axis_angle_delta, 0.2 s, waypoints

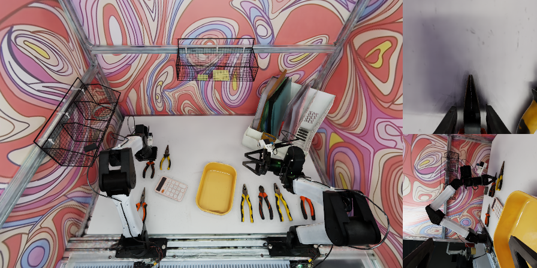R 293 -130 196, 27 96 -5, 12 -8 -99, 89. L 421 335 14, 25 -2 -97, -1 -100 2, 32. Camera -120 59 885, 63 0 -78, -1 -100 -1

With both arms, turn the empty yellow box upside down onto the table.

right position: 0.0 0.0 0.1; rotation: -0.06 -0.14 0.99 0.6; gripper: 9.1
left position: 0.0 0.0 2.0; rotation: 0.07 0.98 -0.19 0.7; gripper: 3.3
